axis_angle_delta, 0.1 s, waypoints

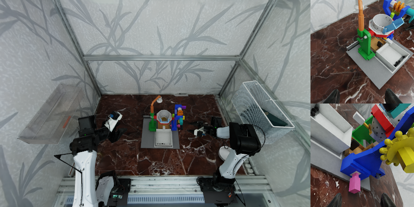R 344 -190 80, 31 93 -19, 66 -6 75, 49. L 237 241 279, 63 -56 -54, -67 -74 -1, 54. Camera -111 61 894, 64 -1 -77, -1 -100 0

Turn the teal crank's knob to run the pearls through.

right position: -2.0 0.0 4.3; rotation: -0.12 -0.99 -0.05 21.5; gripper: 5.0
left position: 0.0 0.0 0.1; rotation: 0.69 0.72 -0.13 0.6; gripper: 5.4
